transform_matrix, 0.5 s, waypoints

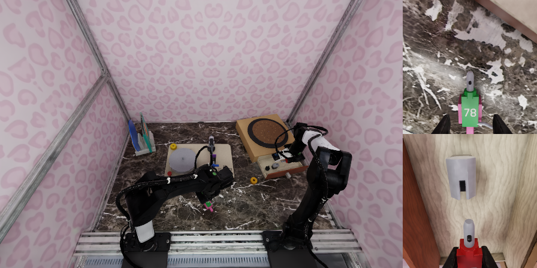R 379 -426 69, 5 -6 -100, 98 18 4, 22. L 181 45 72, 13 8 -99, 51 -86 0, 43. Camera -115 61 888, 65 0 -76, -1 -100 -1
right matrix: -0.173 0.983 0.055 0.379 0.982 0.176 -0.063 -0.426 -0.071 0.043 -0.997 0.069; gripper: 0.022
left matrix: 0.852 0.508 0.128 0.181 0.502 -0.861 0.079 0.045 0.150 -0.003 -0.989 0.072; gripper: 0.043

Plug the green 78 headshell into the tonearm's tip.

right matrix: -0.193 0.981 0.018 0.376 0.980 0.194 -0.044 -0.421 -0.046 0.009 -0.999 0.045; gripper: 0.019
left matrix: 0.852 0.508 0.128 0.181 0.502 -0.861 0.078 0.045 0.150 -0.002 -0.989 0.072
